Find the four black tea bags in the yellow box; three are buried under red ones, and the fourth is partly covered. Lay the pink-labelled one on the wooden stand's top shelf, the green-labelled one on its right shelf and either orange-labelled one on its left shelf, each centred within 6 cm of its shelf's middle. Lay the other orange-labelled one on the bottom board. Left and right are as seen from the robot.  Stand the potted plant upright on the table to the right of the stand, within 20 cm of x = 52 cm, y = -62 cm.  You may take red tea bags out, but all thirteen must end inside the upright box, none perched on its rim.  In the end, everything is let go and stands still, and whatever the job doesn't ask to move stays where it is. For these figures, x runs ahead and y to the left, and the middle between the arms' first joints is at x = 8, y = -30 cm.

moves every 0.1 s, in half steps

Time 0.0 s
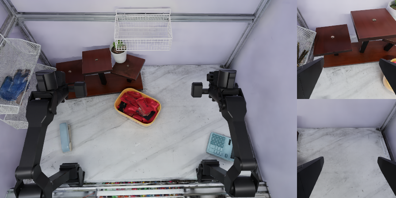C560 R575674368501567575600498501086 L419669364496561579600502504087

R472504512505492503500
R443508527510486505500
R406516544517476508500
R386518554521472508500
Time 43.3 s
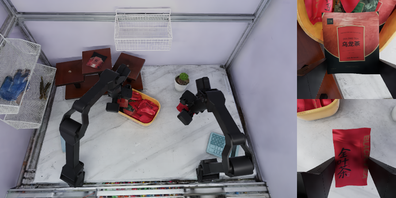C560 R554710352472593522565502576046 L462717371488598515492514401075

hold
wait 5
L478490496504482493500
L457480489510464483500
L430468481515442471500
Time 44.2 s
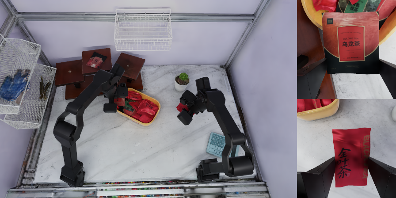C560 R554710352472593522565502576046 L456714369492598518510518402075

L416458476517432464500
L407454475518426462500
L405454475520424461500
L405456473520424461500
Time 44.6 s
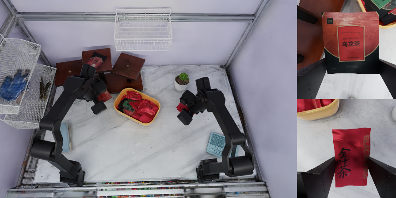C560 R554710352472593522565502576046 L438705364505595530561521424075

L405454475520424461500
L406452483520426461500
L404454492520426461500
L409462530522430467500
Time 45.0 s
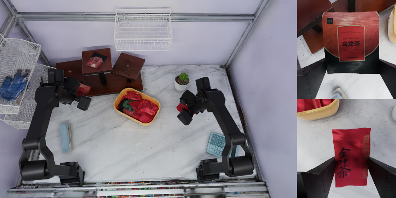C560 R554710352472593522565502576046 L418696362509588547595508468075

L414468564523434472500
L437480593522454483500
L453492605519468493500
L471504600512480499500
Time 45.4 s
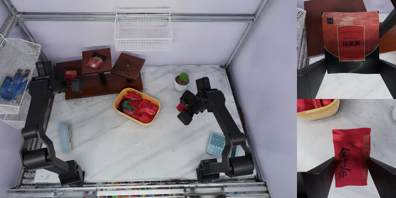C560 R554710352472593522565502576046 L406693380501580560600500499075

L476512584508484500500
L488518553504492501500
L497522532
L499514513
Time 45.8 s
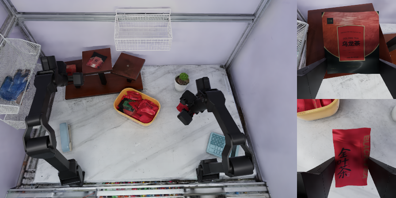C560 R554710352472593522565502576046 L404697390497578562600500504075

L499504504
hold
hold
L500500500500500500514
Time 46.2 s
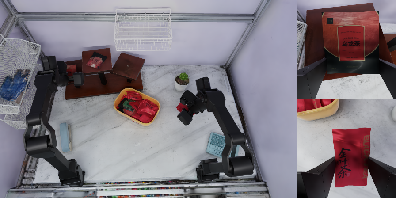C560 R554710352472593522565502576046 L404698391497578562600500504077

L500500500500500500507
hold
hold
hold
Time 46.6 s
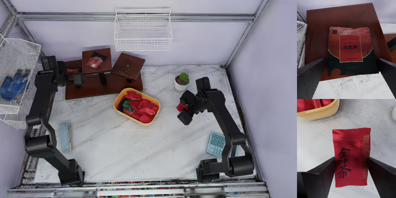C560 R554710352472593522565502576046 L404698391497578562600500504081

hold
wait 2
L501490475
L503482451
L519484422496508501500
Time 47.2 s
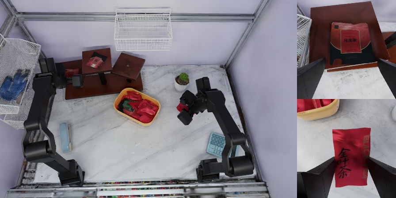C560 R554710352472593522565502576046 L405695384497578562600500504081

L535490405490516501500
L562504397484532503500
L583514397479544506500
L598528428480562516500
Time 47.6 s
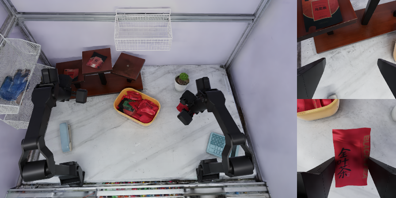C560 R554710352472593522565502576046 L418696365508585553598503480081

L602534456484572525500
L599538488487578529500
L592538503490578530500
L589534514492578531500
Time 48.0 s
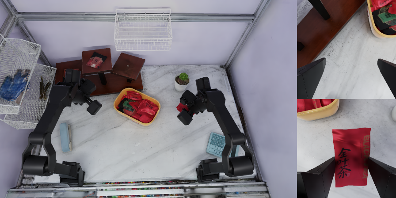C560 R554710352472593522565502576046 L437703362516591538571516432081

L588534518494578531500
L587534519494576531500
L587536519492576531500
L588534518492578531500
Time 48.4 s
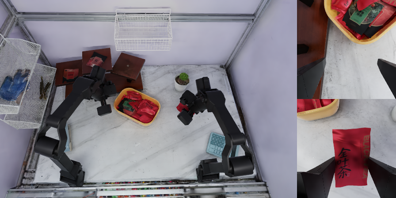C560 R554710352472593522565502576046 L455710366514596526522522405081

L587536519492578531500
L581544520496568528500
L576556524496560524500
L550558521498534513500
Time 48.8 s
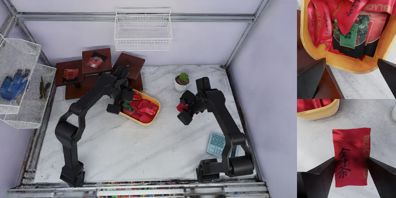C560 R554710352472593522565502576046 L471720370506598518474519405081

L528554519499512504500
L509532510
L502512501
hold
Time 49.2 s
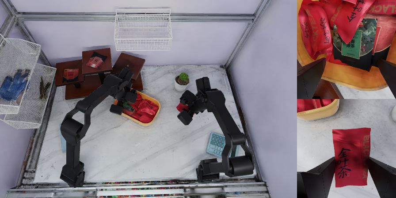C560 R554710352472593522565502576046 L473725372506598517471518406081

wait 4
L498504492487502506500
L497510484474506512500
L497514484466506512500
L499516490462506511500
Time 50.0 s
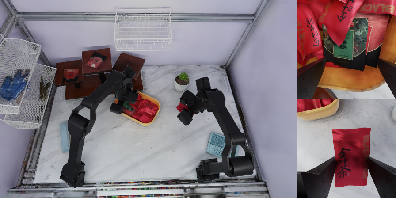C560 R554710352472593522565502576046 L472727370499600500468500405081

L499512502473500506500
L501506512482494503500
L504508522491492498500
L508506527497492497500
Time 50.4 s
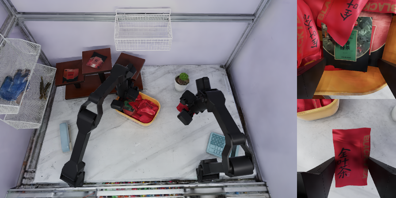C560 R554710352472593522565502576046 L473729372498599488471487405081

L504510515498496499500
L501510504494500502500
L501512496
L501514498
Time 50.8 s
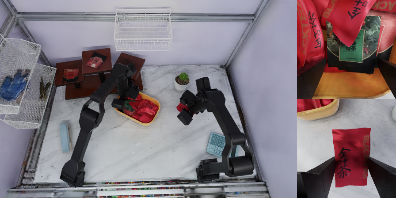C560 R554710352472593522565502576046 L473732373497599485472485405081

L499516498
L499512498496500501500
L499508498
hold
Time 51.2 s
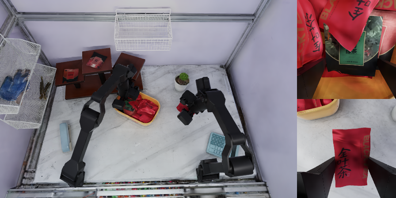C560 R554710352472593522565502576046 L473733373497599485472484405081

hold
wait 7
L500498500502500499495
L499500498500500500495
L501500498500500500495
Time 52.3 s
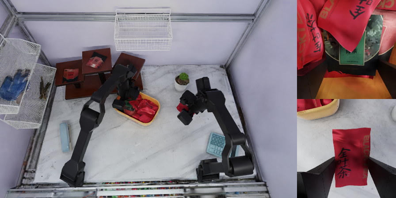C560 R554710352472593522565502576046 L473733373498599485472485405075

L500500500500500500495
L500500500500500500495
L500498500500500500495
L500500500500500500495
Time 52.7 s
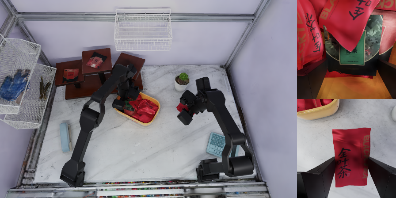C560 R554710352472593522565502576046 L473733373498599485472485405073

L500500500500500500495
L494486493517502510508
L489470491535506519500
L486460496540510524500
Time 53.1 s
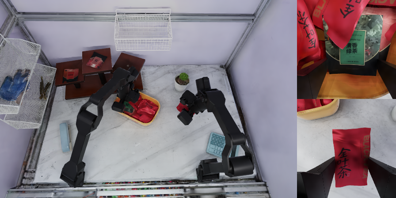C560 R554710352472593522565502576046 L472731372489599498470495405072

L484456503536510523500
L475462507524506518500
L470468511517502514500
L467474509512500505500
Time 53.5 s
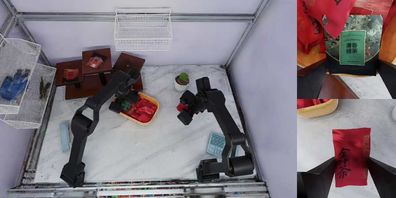C560 R554710352472593522565502576046 L466724373477596513467505406072

L469476507514500498500
L479468498512498478500
L491458490512498463500
L500470494507500473500
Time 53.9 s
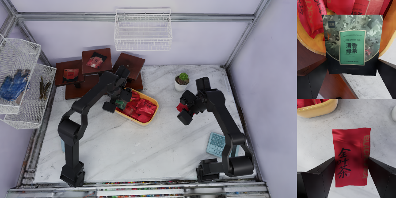C560 R554710352472593522565502576046 L462718372491598520470517406072

L504488499504500491500
L502496501
L502494501
L502494499
L502494501
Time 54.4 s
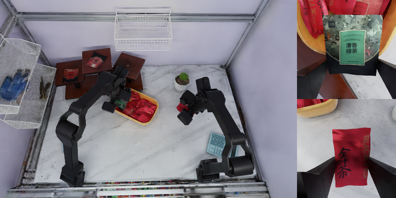C560 R554710352472593522565502576046 L462718372493598521470517406072

hold
hold
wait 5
L506492498502484493500
L511484501506468486500
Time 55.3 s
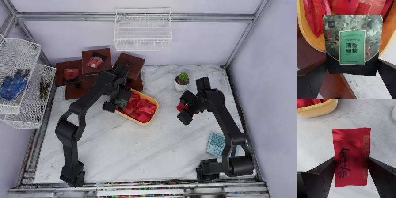C560 R554710352472593522565502576046 L463716372494597522477520405072

L520472498509446474500
L525464499509434466500
L527462499510426464500
L527462499510426464500
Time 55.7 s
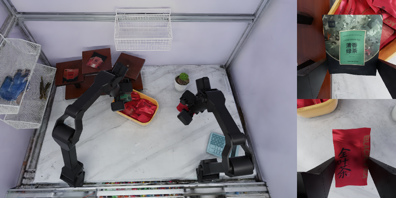C560 R554710352472593522565502576046 L468709372503596528526527407072

L529462498511428466500
L527462500510426464500
L526462503512426463500
L524462505512426463500
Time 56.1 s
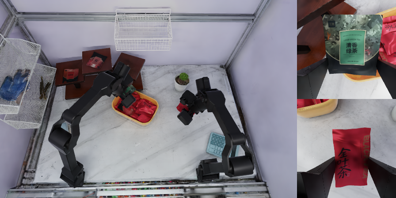C560 R554710352472593522565502576046 L473701372508592539574521436072

L525464514513426465500
L528464517513426465500
L526466540516426468500
L525468559516428470500
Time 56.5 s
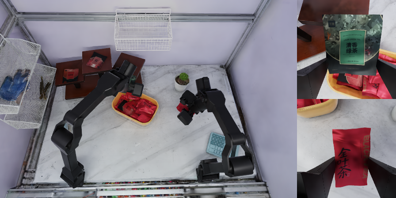C560 R554710352472593522565502576046 L479694378504585552599505484072

L519480586517444480500
L515490602516462491500
L509506595512478499500
L508514577508484500500
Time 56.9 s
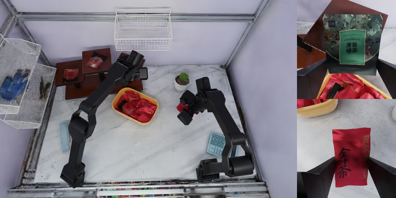C560 R554710352472593522565502576046 L482693397495579561600500509072

L506522548504492499500
L504522528
L503516512
L499506504
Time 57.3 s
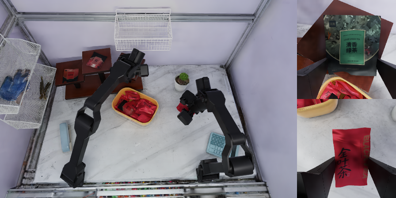C560 R554710352472593522565502576046 L482696402493578562599499512073

hold
hold
hold
L499504498
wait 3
L502500499500500500514
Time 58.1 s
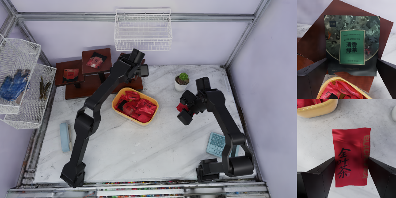C560 R554710352472593522565502576046 L482697402493578562599499512075

L500502500501500502512
L500500500501500502506
hold
L501496502
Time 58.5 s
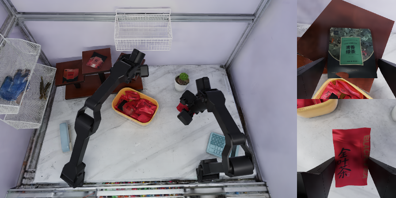C560 R554710352472593522565502576046 L482697402493579561599500512083

hold
hold
L497492476498502499500
L494482450
L493484419492516500500
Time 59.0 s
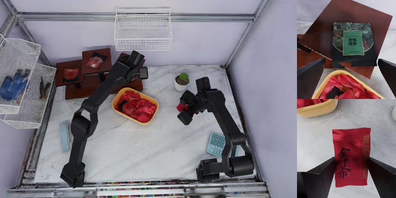C560 R554710352472593522565502576046 L481695395494580560600500510083

L492494398487530504500
L489510397479554508500
L489522403474570512500
L486530431478578519500
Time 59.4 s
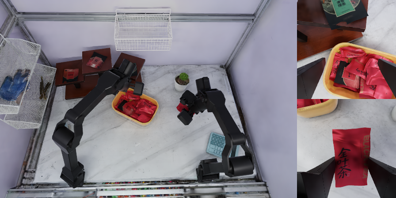C560 R554710352472593522565502576046 L479696376511588547596504471083

L484530453486580523500
L483532471491580526500
L484532480493580527500
L484532488496578528500
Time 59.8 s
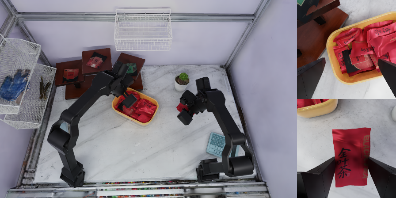C560 R554710352472593522565502576046 L476702370518593533564515425083

L483532490496578528500
L482532495496578528500
L482532497498580528500
L481534499498580528500
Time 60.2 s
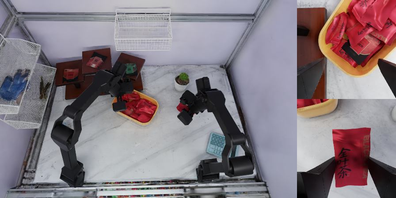C560 R554710352472593522565502576046 L472709369515597521511520403083

L483534499498578528500
L486546502497574526500
L491554507498572523500
L503558510500542515500
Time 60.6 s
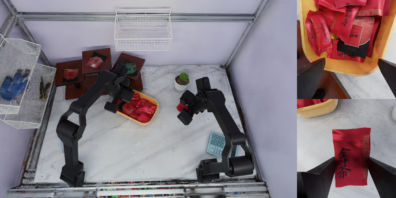C560 R554710352472593522565502576046 L470718370508599514460515410083

L514556513499514504500
L511532509
L503512503
hold
